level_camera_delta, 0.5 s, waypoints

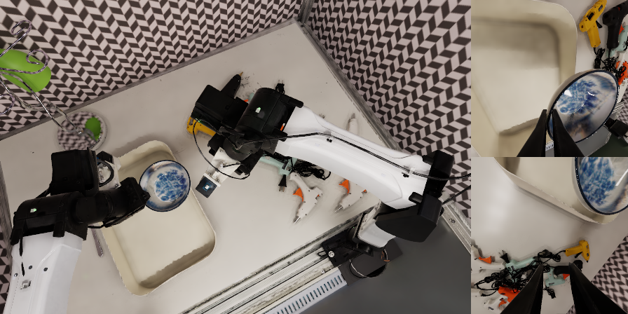R -20 563 181, -25 97 4, -79 -23 56, 37. L -215 598 96, 26 93 27, 83 -35 43, 6. Camera 750, 0 95 31, 100 0 0

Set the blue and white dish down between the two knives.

R490528530495529497501 L430506468500484502494
